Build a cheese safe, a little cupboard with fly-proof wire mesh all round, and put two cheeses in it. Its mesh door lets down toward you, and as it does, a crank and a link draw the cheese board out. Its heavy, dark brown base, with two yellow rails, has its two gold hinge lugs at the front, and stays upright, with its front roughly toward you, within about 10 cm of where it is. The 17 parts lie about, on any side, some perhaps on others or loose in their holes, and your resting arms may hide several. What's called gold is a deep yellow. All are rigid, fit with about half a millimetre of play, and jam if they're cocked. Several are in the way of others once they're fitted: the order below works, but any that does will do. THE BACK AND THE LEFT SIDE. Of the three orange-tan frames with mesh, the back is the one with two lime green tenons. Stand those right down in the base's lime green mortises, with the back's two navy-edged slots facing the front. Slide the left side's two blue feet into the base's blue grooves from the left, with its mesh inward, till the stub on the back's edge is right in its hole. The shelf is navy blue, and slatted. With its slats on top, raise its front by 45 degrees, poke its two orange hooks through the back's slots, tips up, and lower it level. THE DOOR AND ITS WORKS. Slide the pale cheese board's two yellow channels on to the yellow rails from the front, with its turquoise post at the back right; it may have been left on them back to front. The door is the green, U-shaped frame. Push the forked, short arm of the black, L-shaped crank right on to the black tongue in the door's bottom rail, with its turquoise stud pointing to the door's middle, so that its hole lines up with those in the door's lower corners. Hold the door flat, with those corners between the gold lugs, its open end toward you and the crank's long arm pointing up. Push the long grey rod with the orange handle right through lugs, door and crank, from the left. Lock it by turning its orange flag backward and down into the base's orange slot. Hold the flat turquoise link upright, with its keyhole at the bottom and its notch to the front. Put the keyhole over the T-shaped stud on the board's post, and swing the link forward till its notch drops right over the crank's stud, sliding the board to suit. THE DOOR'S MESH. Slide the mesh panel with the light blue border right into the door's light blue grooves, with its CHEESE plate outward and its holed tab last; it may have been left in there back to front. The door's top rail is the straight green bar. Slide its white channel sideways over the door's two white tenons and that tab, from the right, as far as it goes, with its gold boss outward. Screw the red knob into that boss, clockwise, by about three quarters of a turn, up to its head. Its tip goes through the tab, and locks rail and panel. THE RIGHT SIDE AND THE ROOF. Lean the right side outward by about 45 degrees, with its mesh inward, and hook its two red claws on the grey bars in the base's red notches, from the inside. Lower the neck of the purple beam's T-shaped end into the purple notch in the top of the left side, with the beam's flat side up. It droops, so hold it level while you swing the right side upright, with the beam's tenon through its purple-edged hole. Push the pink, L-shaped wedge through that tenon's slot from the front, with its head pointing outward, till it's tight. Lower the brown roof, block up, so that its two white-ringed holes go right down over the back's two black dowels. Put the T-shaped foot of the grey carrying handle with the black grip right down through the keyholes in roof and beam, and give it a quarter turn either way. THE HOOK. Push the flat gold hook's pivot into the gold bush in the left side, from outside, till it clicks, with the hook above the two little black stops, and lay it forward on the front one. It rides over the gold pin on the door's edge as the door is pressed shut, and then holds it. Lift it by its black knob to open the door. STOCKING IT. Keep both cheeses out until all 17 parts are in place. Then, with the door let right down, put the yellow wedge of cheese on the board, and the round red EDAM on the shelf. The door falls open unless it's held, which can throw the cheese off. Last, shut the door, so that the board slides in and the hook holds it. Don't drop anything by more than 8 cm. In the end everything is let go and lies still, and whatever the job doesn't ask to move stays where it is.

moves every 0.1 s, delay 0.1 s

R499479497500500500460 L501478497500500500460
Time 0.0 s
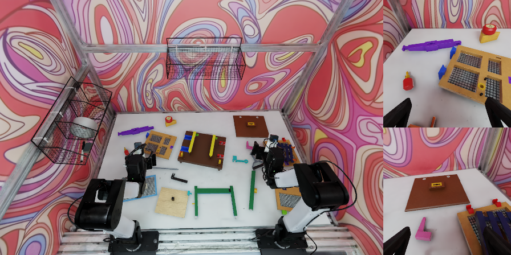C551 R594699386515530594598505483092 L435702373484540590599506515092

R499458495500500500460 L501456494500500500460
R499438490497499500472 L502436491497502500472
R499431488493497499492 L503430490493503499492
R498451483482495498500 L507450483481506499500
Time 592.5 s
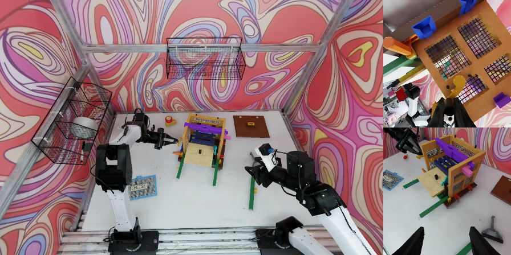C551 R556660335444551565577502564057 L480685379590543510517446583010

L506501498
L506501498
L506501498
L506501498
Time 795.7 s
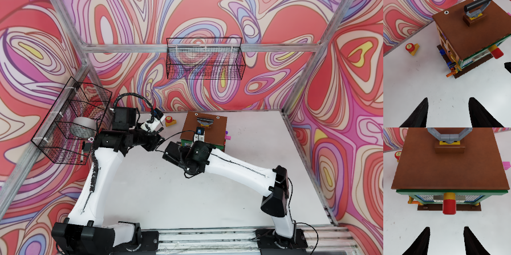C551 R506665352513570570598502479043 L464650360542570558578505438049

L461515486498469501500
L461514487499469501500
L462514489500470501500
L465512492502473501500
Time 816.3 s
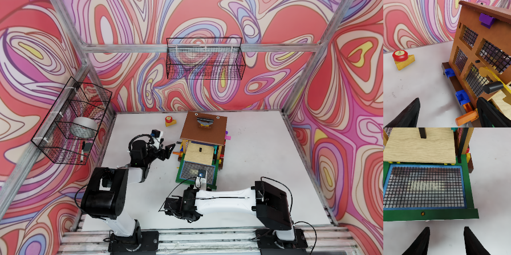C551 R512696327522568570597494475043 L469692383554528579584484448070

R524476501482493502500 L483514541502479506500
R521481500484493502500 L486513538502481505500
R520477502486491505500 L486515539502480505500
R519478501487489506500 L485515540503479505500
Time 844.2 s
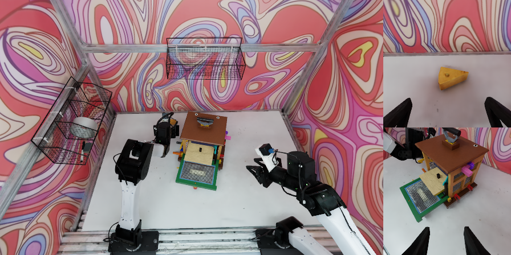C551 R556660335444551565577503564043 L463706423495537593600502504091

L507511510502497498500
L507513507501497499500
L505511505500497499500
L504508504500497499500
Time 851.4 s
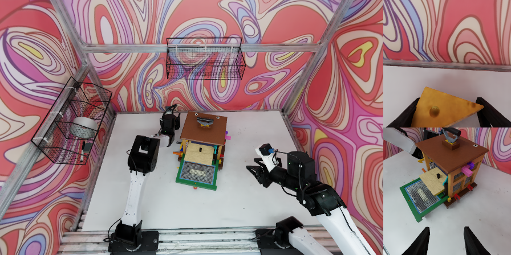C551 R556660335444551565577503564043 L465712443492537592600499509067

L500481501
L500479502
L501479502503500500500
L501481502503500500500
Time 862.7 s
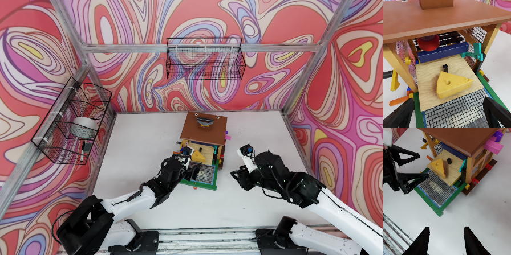C551 R541666330452570553584519551043 L498684354547537580586500449086

R495510501491514497500 L460503493488489508500
R490508499490515497500 L453493494488487507500
R494506501493512497500 L467488496492490504500
R495508501494513496500 L468487495492491504500
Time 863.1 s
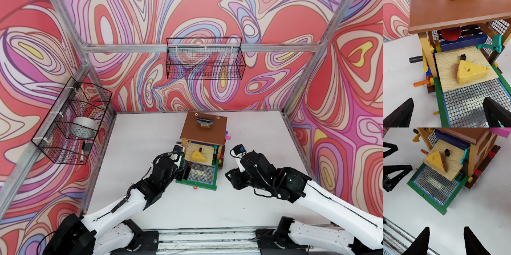C551 R536670330460577549589521539043 L485680353537545581591501458086

R494510501494514495500 L464491493490490505500
R488511500493515494500 L456486493489488505500
R494509502495513495500 L469486493492492503500
R495510501496514494500 L470487492491492502500
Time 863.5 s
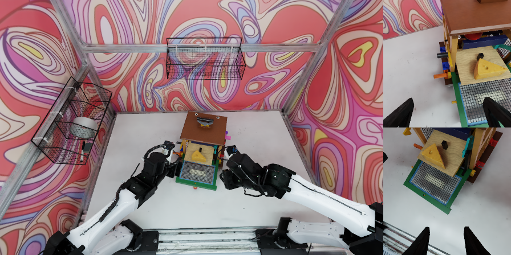C551 R532673329467582547593520530043 L476677353527551581594503467086

R495510501496515493500 L467490490489492503500
R489513501496516492500 L459485490489490503500
R495511501497513493500 L471485490492493501500
R496513501499514492500 L472486488492494501500
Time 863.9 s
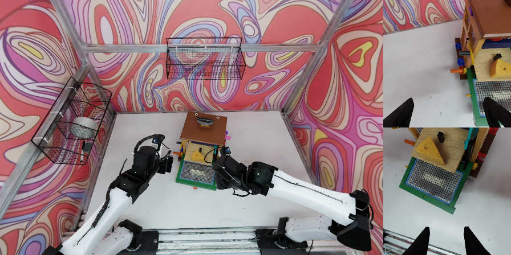C551 R527677329476586545597517519043 L465672353517558580597502478086

R495512501500515491500 L470488487490494501500
R489515501501516489500 L462483488489492501500
R495513501501513491500 L473485489492495501500
R497513501503514490500 L476487488491496501500
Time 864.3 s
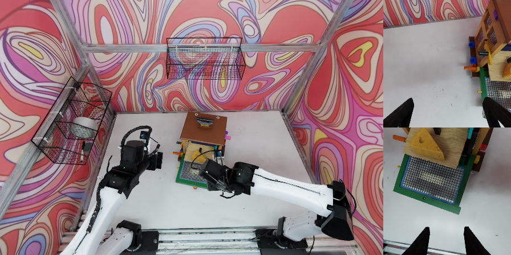C551 R521682328486588545599511508043 L453666353509562578599501488086

R497513501505515490500 L473490487489495500500
R490516501507515488500 L465485488489493500500
R497514501506512489500 L475487489492495500500
R496516501510514488500 L492495488494500500500
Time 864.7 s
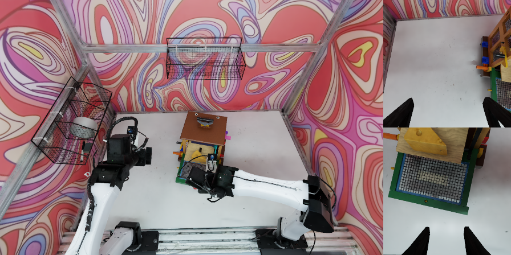C551 R515687327497588547600505498043 L443661352502568574600501497086

R493518501514515487500 L503502488495503499500
R493515502512512488500 L504502490496503499500
R494520501515512488500 L503499492497502500500
R495519502520512488500 L504498494
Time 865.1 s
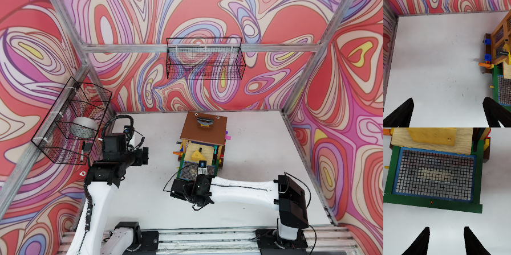C551 R509694326508585553599498488043 L441662350502571571600500496086

R490521502525511490500 L502497495
R489525499527508490500 L501497497
R498514501522506492500 L500498498
R500507505522504494500 L500498499
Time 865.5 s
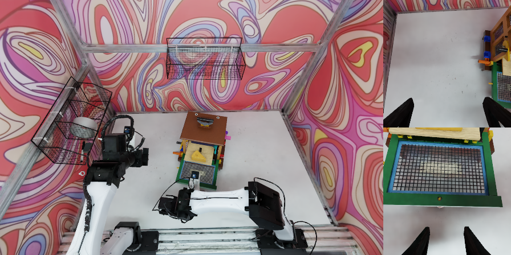C551 R502706323519572567597494478043 L442662349503572569600500496086

R500503506522502496500 L500497500
R500506506522501495500 L500498501
R501506504517500494500
R502505505516499496500
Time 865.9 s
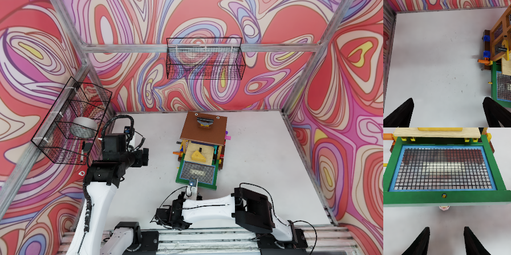C551 R501709324521563575597498475043 L442661349503572569600500496086

R502502507515498497500
R503503507514497497500
R506507505513497495500
R507509504512497494500
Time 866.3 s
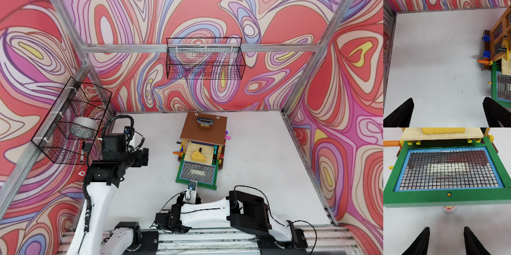C551 R499710324518556581597504476043 L442661349503572569600500496086

R507509504512497494500
R507508504512497494500
R507505504510498493500
R507502503509498493500
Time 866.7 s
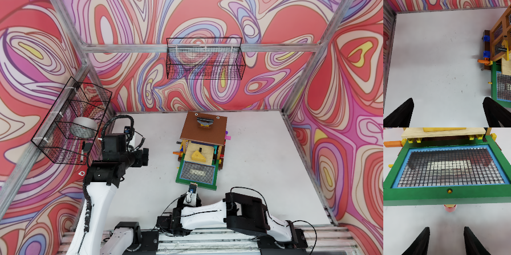C551 R499713325516551585597506478043 L442661349503572569600500496086

R508500503507498493500
R508499502506498493500
R509500502506499492500
R508499502506499492500
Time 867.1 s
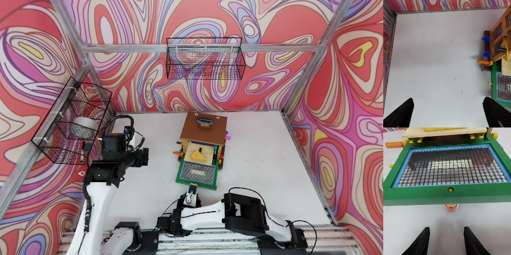C551 R499714325516550585597508478043 L442661349503572570600500496086

R509499501505499492500
R507499501503499494500
R505498501502499496500
R503499500
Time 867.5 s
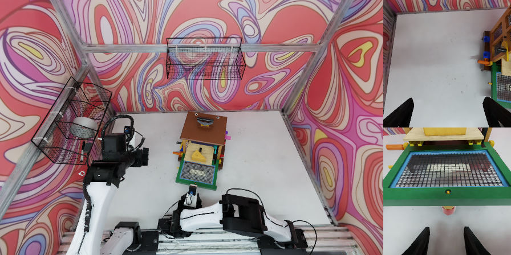C551 R500714326517545588598503479043 L442661349503572570600500496086

hold
hold
hold
hold
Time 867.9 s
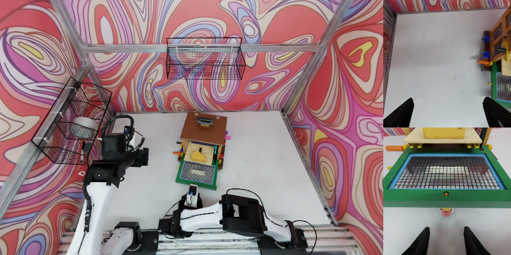C551 R501713326518544588598502480043 L442661349503572570600500496086

R502505508
R503508516
R502507516
R499504519
R496502518500501504500
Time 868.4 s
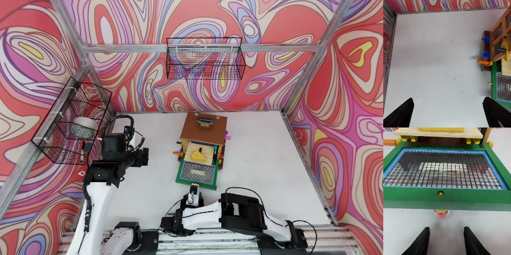C551 R503716328519544588598499480043 L442661349503572570600500496086

R496502517500500504500
R496500516501500504500
R497501514501500504500
R495497511501500504500
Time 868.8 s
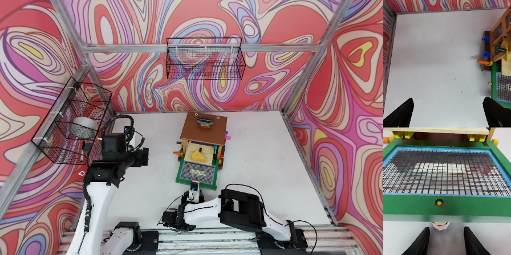C551 R504719332519544588598498479043 L442661349503572570600500496086

R495497511501500504500
R496497511501500504500
R497498513501500504500
R497497512501500504500
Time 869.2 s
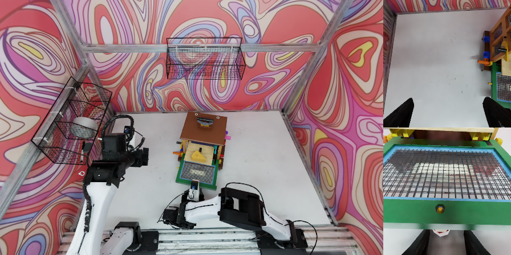C551 R504720334519544588598498480043 L442661349503572570600500496086

R495495509501500504500
R494494507501500505500
R494493506501500505500
R495493505501501505500
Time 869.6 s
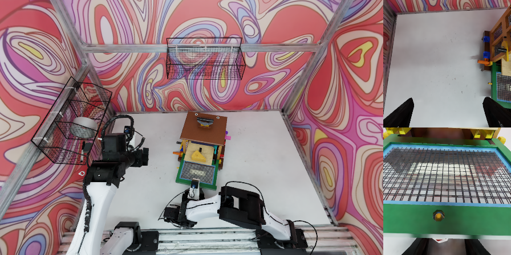C551 R504721335519544588598498480043 L442661349503572570600500496086

R495493505501501504500
R496493505501501504500
R496493504501500504500
R495493502500500503500
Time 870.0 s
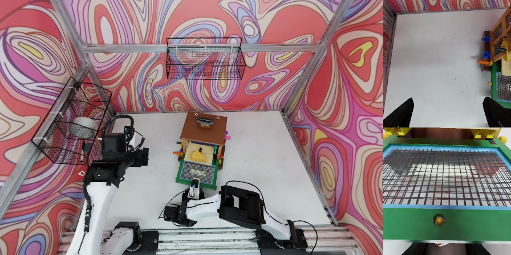C551 R504721336519544588598500479043 L442661349503572570600500496086

R496493501
R498496500
R499498500
hold
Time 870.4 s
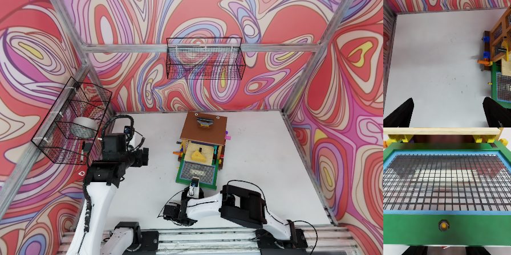C551 R503719337518544588598502479043 L442661349503572570600500496086

hold
hold
hold
hold
R501501499500500500495
